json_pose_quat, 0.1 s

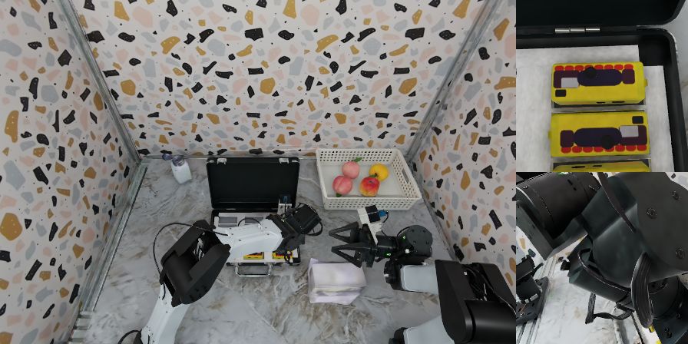R 245 -154 198, 11 99 0, 93 -11 -35, 59. L 362 -29 60, 63 1 -77, 0 -100 -2, 81. Camera -126 47 873, 67 0 -74, 1 -100 0
{"right": {"position": [0.245, -0.154, 0.198], "rotation": [0.556, -0.603, -0.370, -0.436], "gripper": 0.059}, "left": {"position": [0.362, -0.029, 0.060], "rotation": [0.008, -0.942, 0.001, -0.336], "gripper": 0.081}}

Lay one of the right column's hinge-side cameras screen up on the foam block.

{"right": {"position": [0.245, -0.154, 0.197], "rotation": [0.557, -0.604, -0.369, -0.435], "gripper": 0.060}, "left": {"position": [0.375, -0.029, 0.051], "rotation": [0.007, -0.943, 0.001, -0.334]}}
